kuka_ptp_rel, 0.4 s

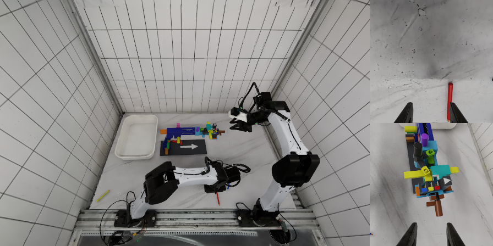R joints -1 104 109 -77 -43 -77, 384 -192 283, 23 67 -70, 97 -16 17, 31. L joints -73 120 92 -59 -6 -78, 135 -87 59, 11 -4 -99, 6 -100 4, 35. Camera -120 61 893, 65 0 -76, 0 -100 0

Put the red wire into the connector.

R: GRIP(32.1)
L: PTP_REL {A1 -0.49, A2 4.45, A3 7.41, A4 -2.27, A5 2.10, A6 -0.57}
